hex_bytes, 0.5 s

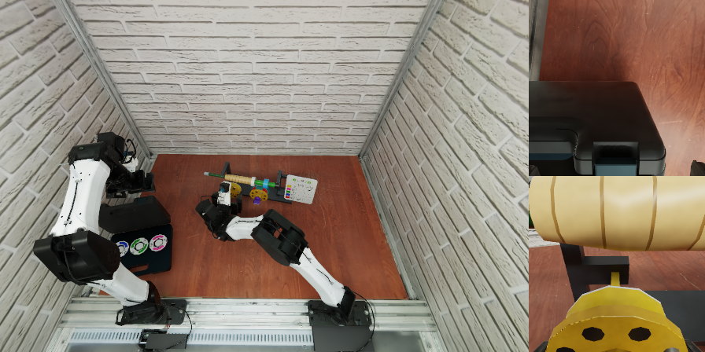R -137 782 539, 21 20 96, 98 0 -21, 76. L -431 631 438, -5 97 22, 97 0 23, 92. Camera 881, 0 78 63, 100 0 0

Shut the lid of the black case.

81680F8B17FC7FF806432800800800800800800000
